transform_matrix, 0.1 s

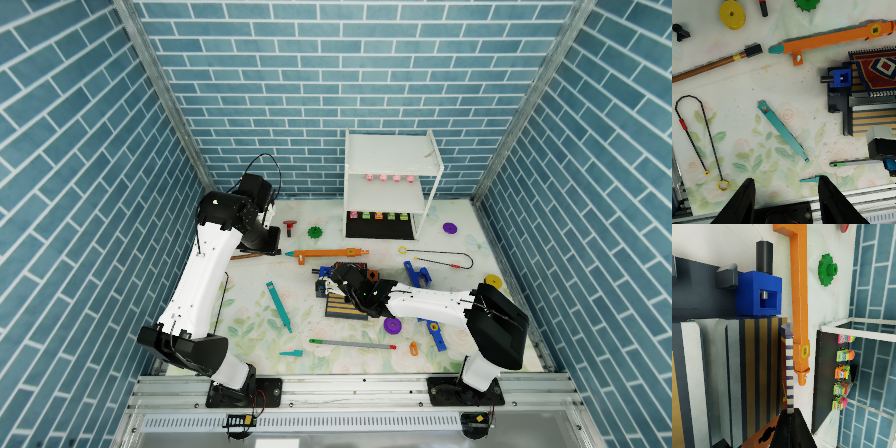R 307 10 107, 74 16 -65, 66 -1 75, 4. L 287 233 292, 30 -5 -95, -14 -99 0, 45. Camera -122 58 892, 63 -1 -78, -1 -100 0
right matrix: -0.118 0.657 0.744 0.307 0.987 -0.008 0.163 0.010 0.113 0.753 -0.648 0.107; gripper: 0.004
left matrix: 0.942 -0.144 0.302 0.287 -0.136 -0.990 -0.047 0.233 0.305 0.004 -0.952 0.292; gripper: 0.045

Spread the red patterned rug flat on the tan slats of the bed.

right matrix: -0.110 0.601 0.792 0.279 0.982 -0.054 0.178 0.012 0.150 0.798 -0.584 0.099; gripper: 0.000
left matrix: 0.942 -0.145 0.302 0.287 -0.137 -0.989 -0.047 0.233 0.306 0.003 -0.952 0.292
